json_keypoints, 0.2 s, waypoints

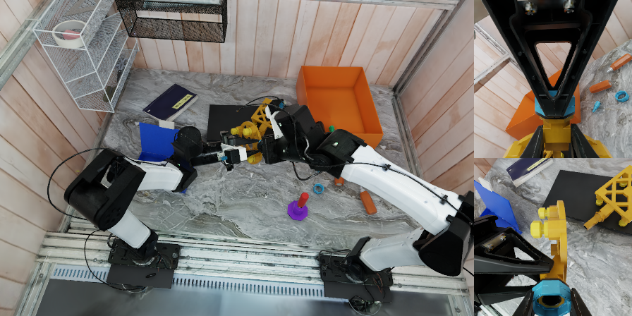R 256 -19 243, 52 48 -71, 45 -86 -25, 31. L 268 8 217, 26 -97 2, -72 -21 -66, 22. Camera -186 33 894, 52 3 -85, 7 -100 1
{"right": {"points": [193.8, -76.4, 327.9, 244.6, 2.7, 249.0, 267.6, -41.5, 236.2]}, "left": {"points": [237.2, 124.4, 214.3, 253.0, 4.2, 202.8, 283.2, 12.8, 230.6]}}

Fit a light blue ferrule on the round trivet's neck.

{"right": {"points": [193.5, -75.7, 327.3, 240.6, 9.0, 249.1, 270.2, -48.3, 233.1]}, "left": {"points": [235.8, 122.9, 215.0, 258.5, 4.7, 211.1, 273.0, 8.7, 224.3]}}
